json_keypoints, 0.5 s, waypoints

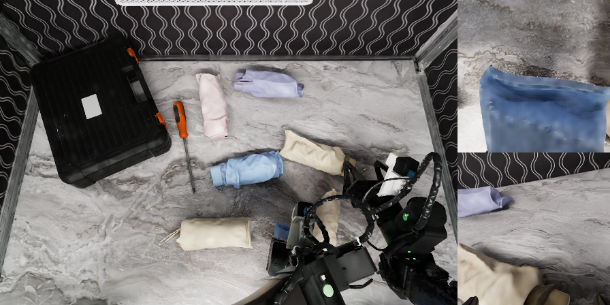R 387 -309 104, 93 14 -35, 6 -98 -21, 78. L 203 -132 77, 24 -3 -97, -18 -98 -2, 55. Camera 205 -3 754, 32 0 -95, 0 -100 0
{"right": {"points": [275.8, -325.6, 145.9, 383.8, -261.5, 114.3, 390.0, -357.0, 93.4]}, "left": {"points": [173.6, -128.8, 193.1, 196.1, -169.2, 76.2, 209.8, -95.5, 77.4]}}

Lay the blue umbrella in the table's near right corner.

{"right": {"points": [252.0, -302.3, 168.5, 347.9, -225.5, 127.1, 366.1, -320.5, 109.6]}, "left": {"points": [191.6, -94.5, 249.9, 221.2, -109.5, 133.3, 220.8, -74.5, 134.0]}}
